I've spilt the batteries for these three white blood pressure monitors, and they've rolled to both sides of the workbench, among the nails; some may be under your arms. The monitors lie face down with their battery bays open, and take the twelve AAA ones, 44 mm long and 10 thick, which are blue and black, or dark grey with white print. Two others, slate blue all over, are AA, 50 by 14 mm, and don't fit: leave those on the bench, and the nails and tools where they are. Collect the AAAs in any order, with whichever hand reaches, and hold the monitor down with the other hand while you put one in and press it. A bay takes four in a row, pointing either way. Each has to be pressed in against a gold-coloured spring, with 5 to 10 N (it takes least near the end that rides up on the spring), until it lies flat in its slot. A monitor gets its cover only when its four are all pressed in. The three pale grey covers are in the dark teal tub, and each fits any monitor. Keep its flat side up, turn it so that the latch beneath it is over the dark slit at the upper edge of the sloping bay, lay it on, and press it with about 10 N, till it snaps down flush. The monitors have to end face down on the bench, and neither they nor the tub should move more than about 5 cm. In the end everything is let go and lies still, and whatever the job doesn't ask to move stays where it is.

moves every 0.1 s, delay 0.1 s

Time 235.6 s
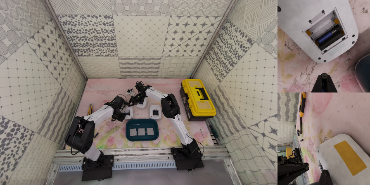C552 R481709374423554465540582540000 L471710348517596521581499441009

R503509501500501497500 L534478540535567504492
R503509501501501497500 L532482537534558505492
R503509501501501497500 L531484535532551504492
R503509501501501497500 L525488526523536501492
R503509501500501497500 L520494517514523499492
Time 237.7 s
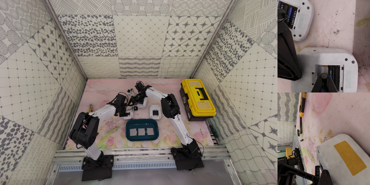C552 R481709374423554465540582540000 L482709362535587535507535406009

R503509501501501497500 L499497500
R503509501501501497500 L499498500
R503509501500501497500 L499498500
R503509501500501497500
R503509501500501497500
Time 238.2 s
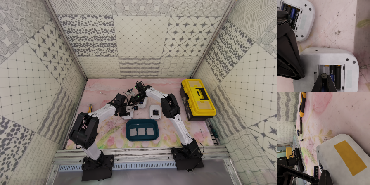C552 R481709374423554465540582540000 L482708363535587536507535407009

R503509501500501497500
R503509501500501497500 L500503501
R503509501500501497500 L501506502500501500492
R503509501500501497500 L501509501499501501492
R503509501501501497500 L500512501498501501492
R503509501500501497500 L500515500497501501492
R503509501501501497500 L500516500497500501492
R503509501500501497500 L500517499496500501492
R503509501500501496500 L500514500497500501492
